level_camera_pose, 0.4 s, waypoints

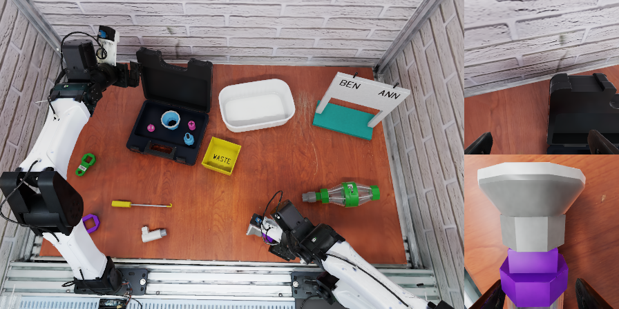R 142 876 62, -22 97 11, 41 -1 91, 62. L -310 696 535, 19 58 79, 97 0 -23, 88. Camera 911, 1 94 34, 100 -1 0
R536719266478597511541499591062 L422674384519558579597500477088

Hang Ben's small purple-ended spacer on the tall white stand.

R537721264479597509541500591064 L422674384519558579597500477089
